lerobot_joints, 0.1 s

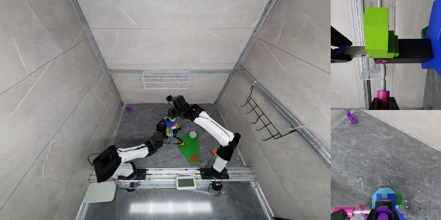R joints 45 103 112 -53 7 7, 357 24 325, 59 42 -69, 58 -82 -1, 19. L joints -54 75 32 44 -45 93, 312 77 268, 99 -16 0, 0 3 -100, 13. Camera -122 65 910, 65 -1 -76, -1 -100 0
{"right_j1.pos": 45.3, "right_j2.pos": 102.7, "right_j3.pos": 112.1, "right_j4.pos": -53.4, "right_j5.pos": 7.0, "right_j6.pos": 6.9, "right_grip.pos": 20, "left_j1.pos": -54.0, "left_j2.pos": 75.4, "left_j3.pos": 32.2, "left_j4.pos": 44.0, "left_j5.pos": -44.5, "left_j6.pos": 92.9, "left_grip.pos": 14}

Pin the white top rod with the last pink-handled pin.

{"right_j1.pos": 45.3, "right_j2.pos": 102.8, "right_j3.pos": 112.1, "right_j4.pos": -53.4, "right_j5.pos": 7.0, "right_j6.pos": 6.9, "right_grip.pos": 0, "left_j1.pos": -54.1, "left_j2.pos": 75.4, "left_j3.pos": 32.3, "left_j4.pos": 44.2, "left_j5.pos": -44.6, "left_j6.pos": 92.9, "left_grip.pos": 0}
